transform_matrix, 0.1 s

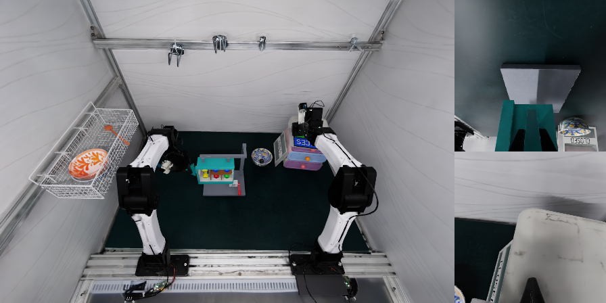R 569 -310 241, 82 -8 -57, 0 -99 15, 0. L 364 228 145, -1 -42 -91, 100 0 -2, 10. Camera -125 64 865, 64 -2 -76, -1 -100 1
right matrix: 0.573 0.001 0.820 0.569 0.121 -0.989 -0.083 -0.310 0.811 0.146 -0.567 0.241; gripper: 0.000
left matrix: -0.010 1.000 -0.013 0.364 0.906 0.003 -0.423 0.228 -0.423 -0.016 -0.906 0.145; gripper: 0.010

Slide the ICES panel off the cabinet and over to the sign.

right matrix: 0.402 -0.153 0.903 0.566 -0.069 -0.988 -0.136 -0.303 0.913 -0.008 -0.408 0.287
left matrix: -0.010 1.000 -0.014 0.364 0.906 0.004 -0.424 0.228 -0.423 -0.017 -0.906 0.145; gripper: 0.000
